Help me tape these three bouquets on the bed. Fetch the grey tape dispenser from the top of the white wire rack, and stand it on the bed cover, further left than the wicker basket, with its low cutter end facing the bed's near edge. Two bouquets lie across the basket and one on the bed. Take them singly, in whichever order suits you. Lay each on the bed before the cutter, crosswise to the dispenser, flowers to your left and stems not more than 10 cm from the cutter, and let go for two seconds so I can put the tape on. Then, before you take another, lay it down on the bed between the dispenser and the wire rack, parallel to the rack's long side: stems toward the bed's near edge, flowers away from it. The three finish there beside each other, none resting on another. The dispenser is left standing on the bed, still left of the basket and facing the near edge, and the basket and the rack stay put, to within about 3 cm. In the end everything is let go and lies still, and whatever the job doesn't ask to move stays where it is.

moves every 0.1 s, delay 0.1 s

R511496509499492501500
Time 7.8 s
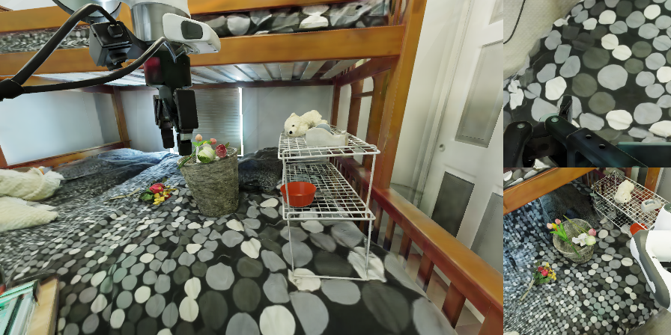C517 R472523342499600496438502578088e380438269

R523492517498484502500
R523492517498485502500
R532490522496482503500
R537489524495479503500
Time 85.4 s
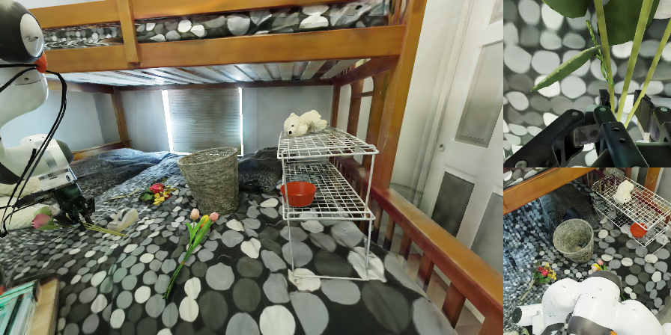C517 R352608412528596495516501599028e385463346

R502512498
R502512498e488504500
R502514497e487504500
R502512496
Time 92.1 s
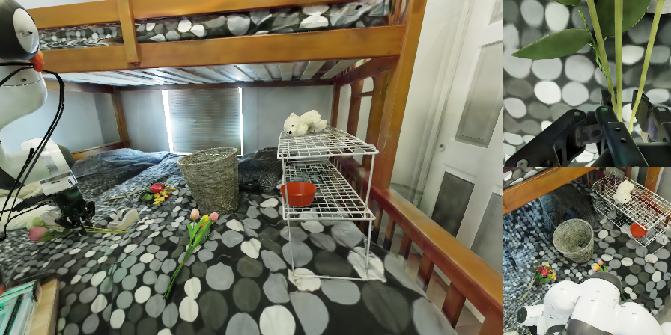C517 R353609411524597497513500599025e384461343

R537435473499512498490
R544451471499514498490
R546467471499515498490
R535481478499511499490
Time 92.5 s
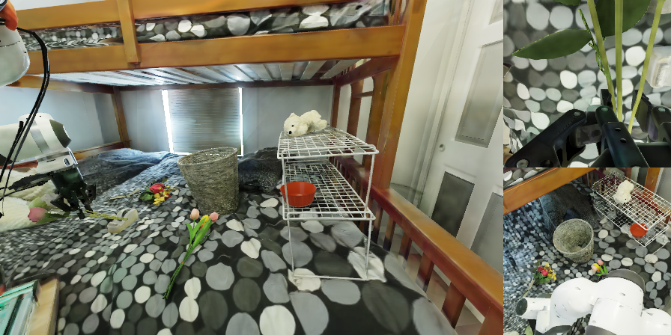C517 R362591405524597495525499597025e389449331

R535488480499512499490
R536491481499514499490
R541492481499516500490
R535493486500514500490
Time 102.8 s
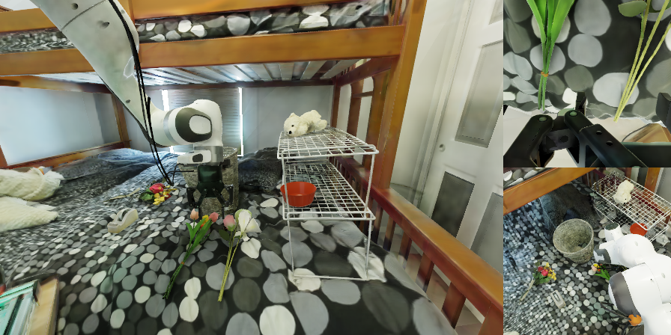C517 R473584385502598478600499505066e415447325

R464499504504488499500
R463501508504488499500
R457501511505486499500
R465501509504489499500
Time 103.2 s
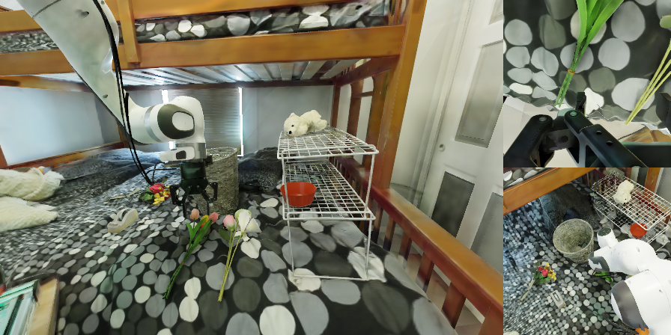C517 R462582387505598480598499517066e411444320

R463500510504489499500
R462500511504488499500
R457499513505487499500
R465501510504490499500
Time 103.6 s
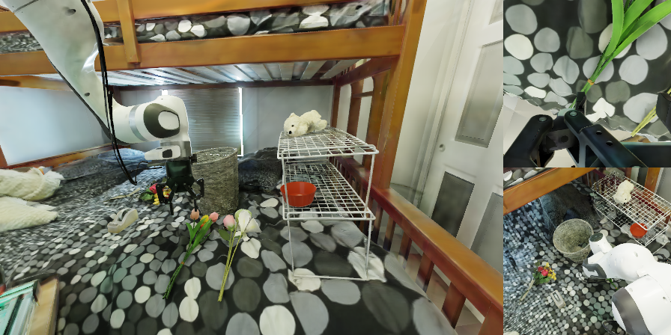C517 R452581390507598483596499529066e408442318

R463500510504489499500
R462500511504489499500
R456500513505487499500
R465501510504490500500
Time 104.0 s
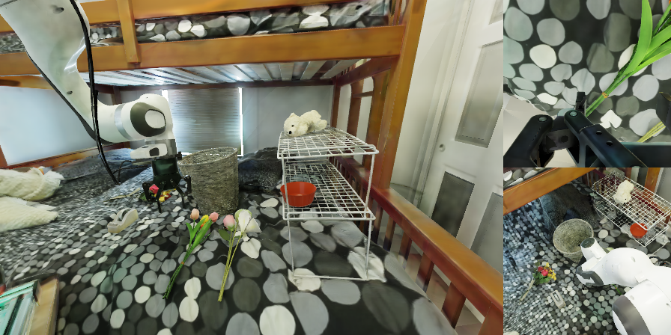C517 R441580394509598485592498540066e406441316

R463501510504490500500
R462501511504490500500
R457501514505488500500
R465501511504490500500
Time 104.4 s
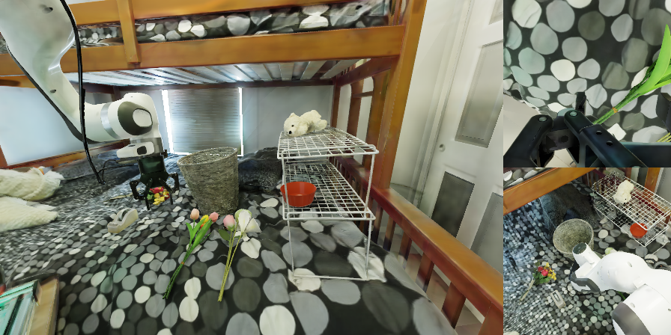C517 R430580397510599488587497549066e404440315

R464502512504489500500
R463502514504488500500
R458501517505486500500
R466502513504489501500
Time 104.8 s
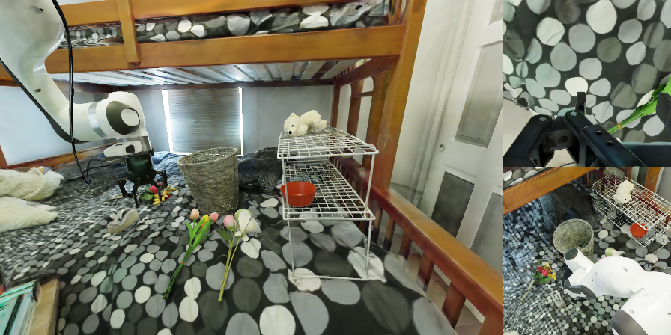C517 R419579401511599491582496558066e401440315

R465502516504488501500
R465502520504487501500
R461502525504485501500
R469503522503488501500
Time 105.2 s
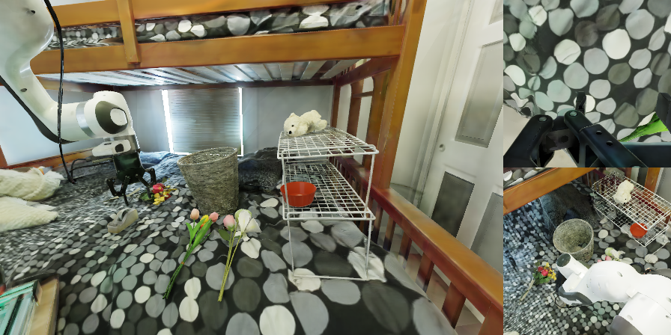C517 R409578405511599495575495566066e399440315

R468506525503488501500
R468509529502487501500
R463510534502485501500
R470512529502488501500
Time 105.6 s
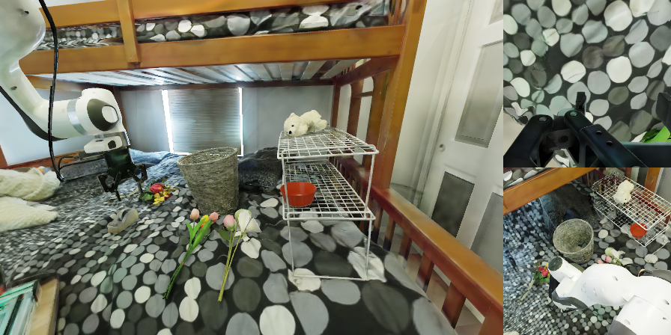C517 R400576410511599498567494574066e397441316

R469513531502488501500
R468514534502487502500
R464513539502485502500
R471513533502489502500
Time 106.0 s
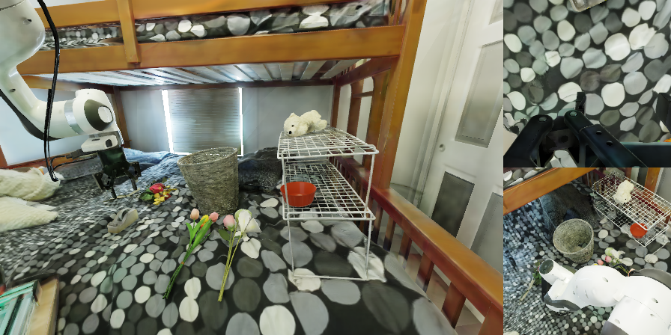C517 R391576417510599501558493581066e395443321

R470514535502489502500
R469515537502488502500
R465515542502486503500
R471515534501489503500
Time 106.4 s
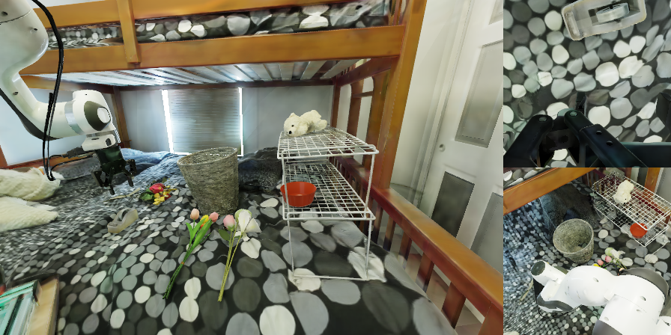C517 R384576425509599504548492587066e393445326

R470516536501489503500
R469516538500488503500
R465516543501486503500
R471515534500489502500
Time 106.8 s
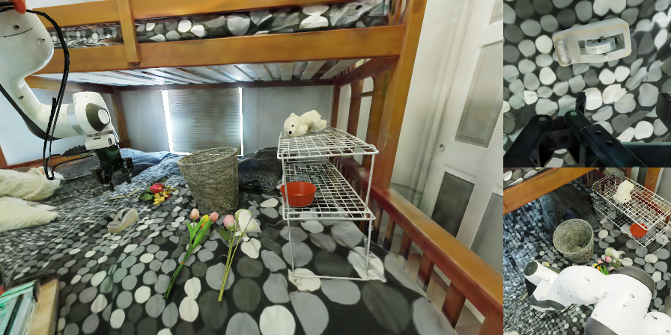C517 R376577435507599507538491592066e391449331

R471516534499489502500
R470517536499488502500
R466516541499486503500
R472516533499489503500
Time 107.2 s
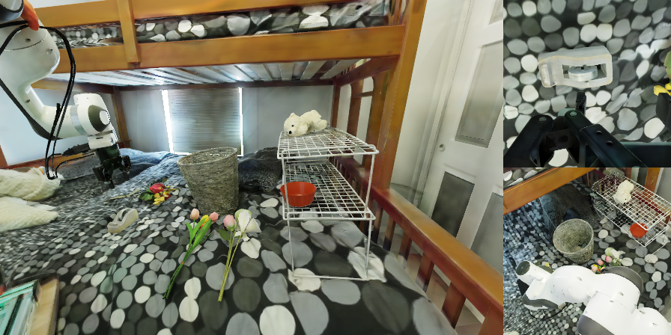C517 R369577444505599509528490595066e390454337

R472518535499489503500
R472520538499488503500
R469520543499486503500
R475519535499490503500
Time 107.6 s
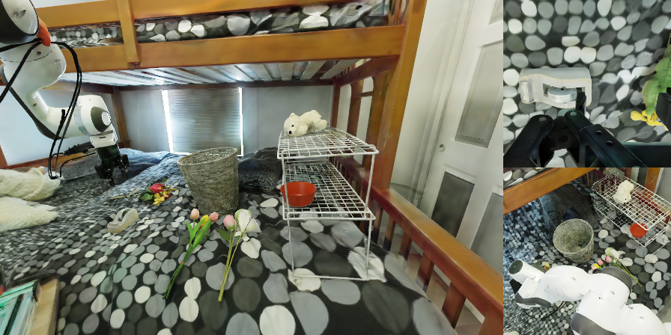C517 R363578453503599510517489598066e388460343

R477522538499489503511
R479525542499488503511
R479526545499487504509
R481525538499490503500
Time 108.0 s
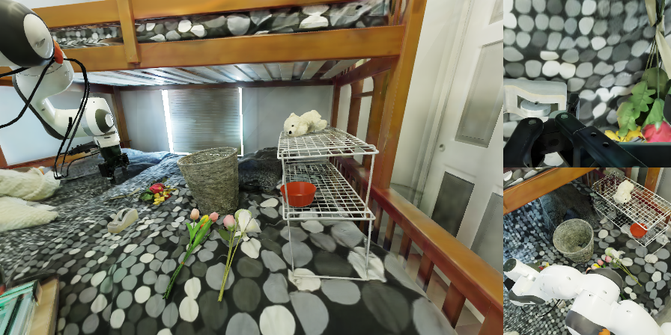C517 R358580463501599511507489599077e387468350

R484525535499491503511
R486525531499492503511
R486523529499492503509
R487522526499493503500
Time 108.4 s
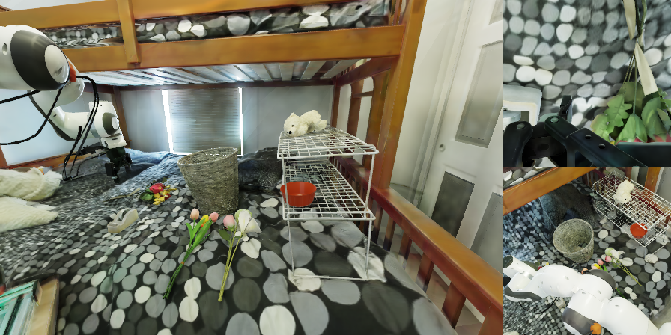C517 R356583472499599511499489599088e386477356

R487521522499494503500
R487520518499495503500
R487519515499495503500
R487518514500495503500
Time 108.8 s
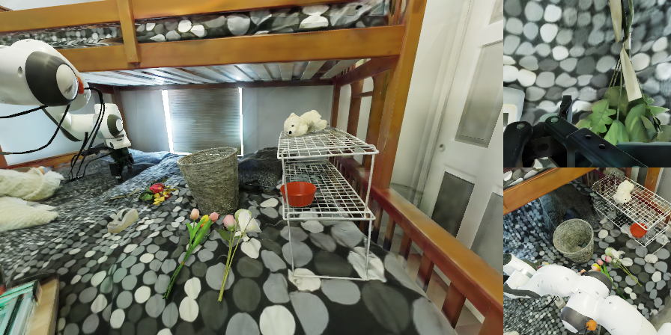C517 R356585477498599511495489599088e386484359

R487518513500496503500
R488518512499496503500
R488517508499496502500
R488516506499497502500
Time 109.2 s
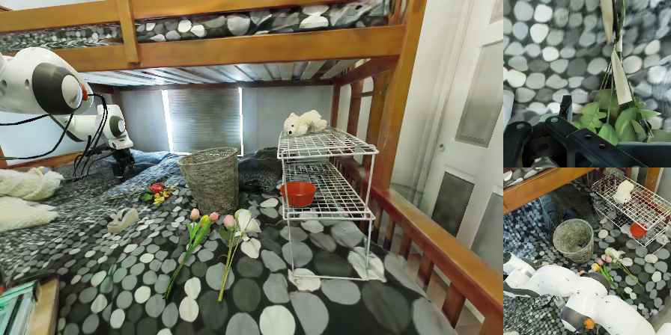C517 R355586480497599511493489599088e386489361

R488516503499497502500
R488515502499498502500
R489515501499498502500
R489514500499498502500
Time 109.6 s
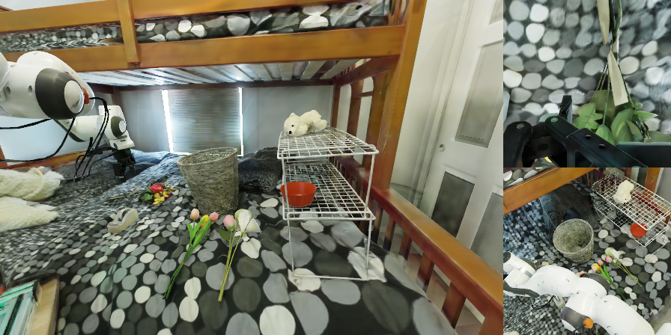C517 R355586482497599511493489599088e385491361

R490513500
R493509500
R495504501
R498500501
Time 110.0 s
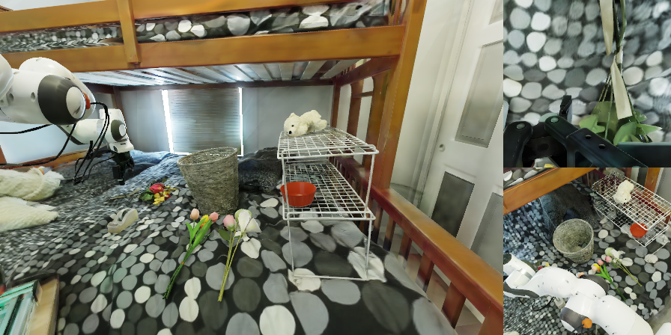C517 R352590481495599510491490599088e385494362

R501498501
R502498500
R503498499
R503499499
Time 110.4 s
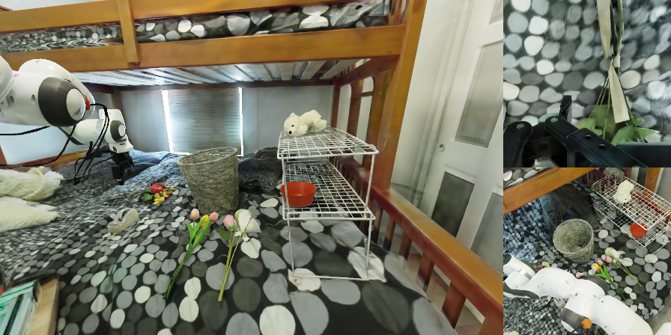C517 R352590482495599510491489599088e384495362

R503499499
R502499499
R501499498
hold
R500499498
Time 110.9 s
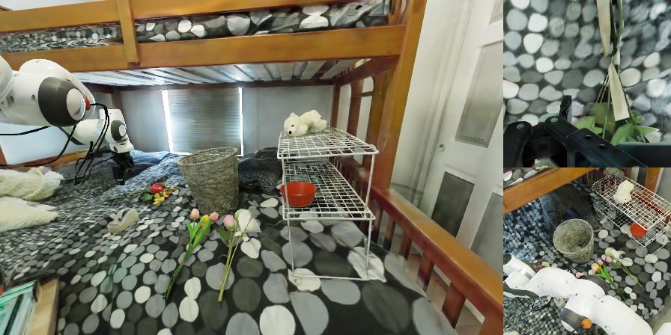C517 R352590482495599510491489599088e384495362

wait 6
R501514502501497500500
R501529506503494500500
R502536508504493500500
R500546512504495501500
R498553514504497501500
